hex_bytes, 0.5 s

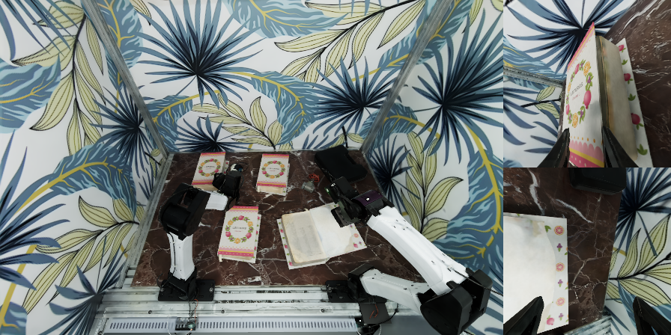R 361 685 363, 47 77 43, 80 -58 17, 90. L -179 794 609, -45 36 82, 57 82 -5, 33. Camera 879, -2 77 64, 100 3 0

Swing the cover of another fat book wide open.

8008008008008008000697DF5AC8076BD91C656A69
